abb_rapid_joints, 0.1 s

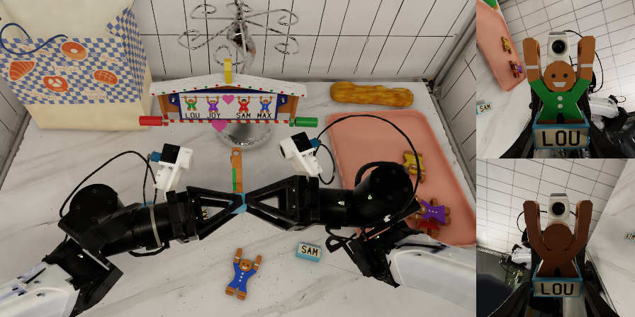R joints 26 85 31 63 -62 82, 240 -22 243, 3 100 7, 27 6 -96, 53. L joints -34 75 27 50 41 -75, 235 7 241, 24 -97 2, -28 -5 96, 47. Camera 4 5 714, 56 -1 -83, -1 -100 1
T_ROB_R: MoveAbsJ [25.9,85.0,30.9,63.1,-62.0,82.5], vmax, fine, tool0;
T_ROB_R: g_MoveTo 53.4;
T_ROB_L: MoveAbsJ [-34.2,74.8,26.9,49.6,41.3,-74.9], vmax, fine, tool0;
T_ROB_L: g_MoveTo 47.4;

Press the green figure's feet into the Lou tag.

T_ROB_R: MoveAbsJ [19.1,80.3,28.9,62.3,-68.4,84.7], vmax, fine, tool0;
T_ROB_R: g_MoveTo 54.1;
T_ROB_L: MoveAbsJ [-34.2,74.7,26.5,48.8,42.9,-74.1], vmax, fine, tool0;
T_ROB_L: g_MoveTo 2.7;
